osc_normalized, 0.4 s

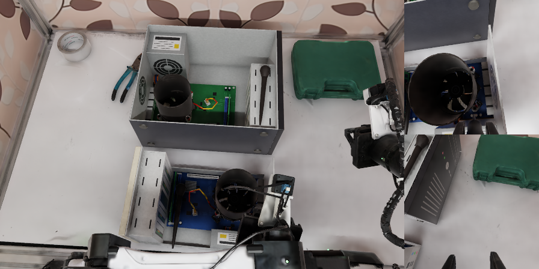R 267 -297 258, 68 12 -72, 17 -99 -1, 29. L 116 -102 217, 65 -4 -76, -18 -98 -10, 17. Camera -3 1 857, 41 2 -91, 0 -100 -2

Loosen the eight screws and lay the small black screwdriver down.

[0.000, 0.000, 0.000, 0.000, 0.000, 0.000, 0.37, -0.078, 0.081, 0.019, -0.005, 0.010, -0.463, 1.00]
